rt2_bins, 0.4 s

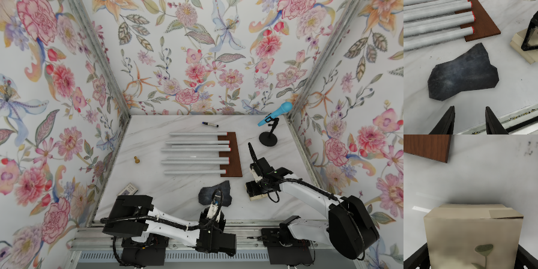R 204 -216 38, 20 5 -98, 23 -97 0, 87. L 94 3 88, 77 -24 -59, -31 -95 -1, 37. Camera -133 63 887, 63 0 -77, -1 -100 0

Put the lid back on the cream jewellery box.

0 128 128 126 128 128 128 29 128 128 128 128 128 128 156
